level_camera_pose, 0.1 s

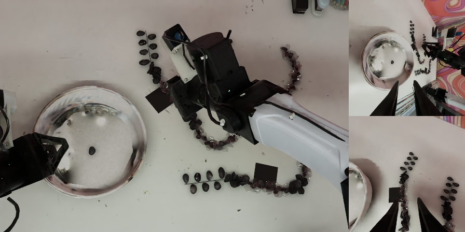R 68 783 363, -36 78 52, 82 0 57, 36. L -137 700 203, 52 67 53, 74 -67 12, 27. Camera 853, 7 94 35, 100 -7 0
R517696341464578552582500557036 L466675301552567553574433512027

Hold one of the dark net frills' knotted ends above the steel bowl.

R515697341460576552580500560036 L465675302551565556572432513028
